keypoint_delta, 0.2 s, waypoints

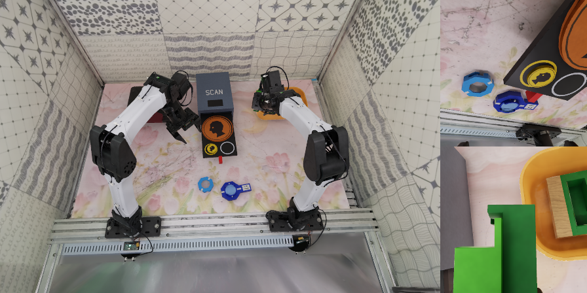R 168 773 643, -12 79 60, 98 20 -6, 24. L -106 751 474, 36 92 -16, 77 -20 61, 67. Camera 941, 0 87 49, 100 0 0

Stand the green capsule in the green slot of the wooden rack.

R531512538511514484492506489 L534497495474516506467509530
